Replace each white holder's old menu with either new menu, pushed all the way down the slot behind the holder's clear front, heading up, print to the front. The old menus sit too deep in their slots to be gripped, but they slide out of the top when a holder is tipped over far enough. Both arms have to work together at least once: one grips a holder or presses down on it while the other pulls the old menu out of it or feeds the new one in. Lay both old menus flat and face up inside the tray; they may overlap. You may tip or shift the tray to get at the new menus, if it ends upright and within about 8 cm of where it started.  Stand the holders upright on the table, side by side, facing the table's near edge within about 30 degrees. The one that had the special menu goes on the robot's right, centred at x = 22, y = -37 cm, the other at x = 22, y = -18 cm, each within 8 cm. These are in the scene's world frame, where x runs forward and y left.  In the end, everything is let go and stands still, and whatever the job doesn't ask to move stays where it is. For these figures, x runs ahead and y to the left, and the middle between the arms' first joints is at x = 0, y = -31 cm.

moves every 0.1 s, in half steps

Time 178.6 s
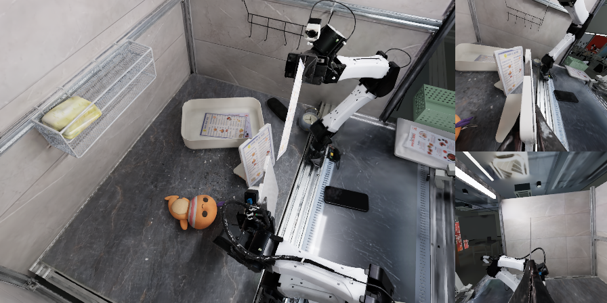C553 R539600379463461415407509536001 L522682343533521592592473473014

R482528572483516492500 L531472520503528500490
R488536567484514490500 L527472515503526500490
R492542562486510489500 L523476514503522497490
R495548557487506487500 L518480513503520497490
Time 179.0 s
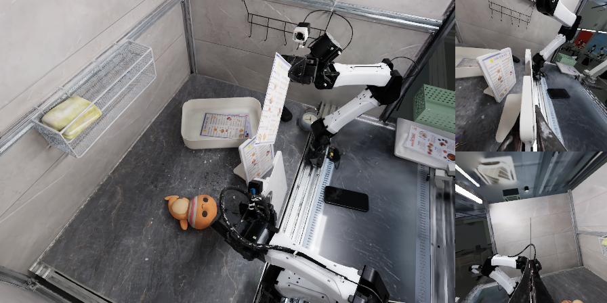C553 R534607391451458424413518546001 L526679346545521587588473461014

R500554540490502487500 L516488507503514497490
R506556520493496490500 L510488501504508499490
R511540506496492493500 L506490497
R514530494496494499500 L504492499
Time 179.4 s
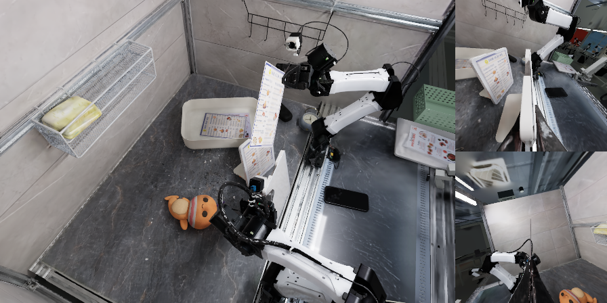C553 R533616395447459426415525546001 L527679347548521585587473458014

R514526489 L504492499
R511522489 L504492499
R506518491 L504492499
R503514494496504504500 L503494500
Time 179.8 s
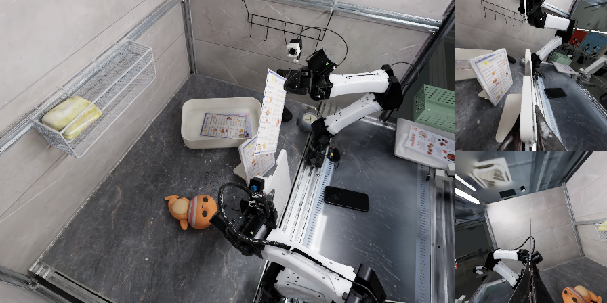C553 R535620393449459424414526543001 L527678347549520585586473457014

R503518494496504504500 L501496499
R501516496496506504500
R500508500496506504500
R500506500496506504500
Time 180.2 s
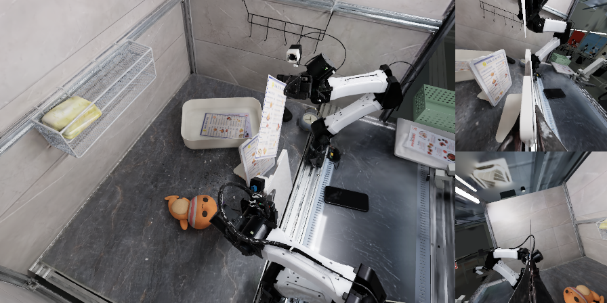C553 R535623392449458425414526543001 L528677347550519585586473456014

R500508500496504504500
R501512499497504503500
R500510500497504503500
R501504501499504504500
